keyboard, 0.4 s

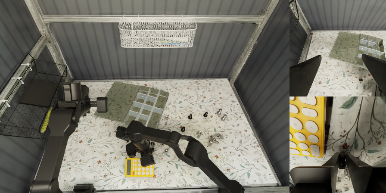R 18 869 345, 29 95 6, -21 0 98, 11. L -242 595 459, 0 65 76, 100 -1 1, 86. Camera 887, 0 77 63, 100 0 0

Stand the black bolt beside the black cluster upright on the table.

R> a2 r22 s1 x10
